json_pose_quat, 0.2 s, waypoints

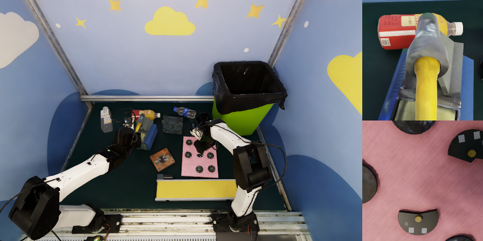R 341 -182 79, 14 8 -99, 59 -81 2, 51. L 376 171 171, 86 -5 -50, -6 -100 0, 46. Camera -121 -53 879, 64 -2 -77, -1 -100 1
{"right": {"position": [0.341, -0.182, 0.079], "rotation": [0.016, -0.948, -0.307, -0.078], "gripper": 0.051}, "left": {"position": [0.376, 0.171, 0.171], "rotation": [0.014, 0.866, -0.024, 0.500], "gripper": 0.046}}

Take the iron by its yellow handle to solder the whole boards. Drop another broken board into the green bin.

{"right": {"position": [0.332, -0.183, 0.071], "rotation": [0.021, -0.947, -0.315, -0.056], "gripper": 0.052}, "left": {"position": [0.377, 0.171, 0.168], "rotation": [0.014, 0.866, -0.029, 0.499], "gripper": 0.045}}
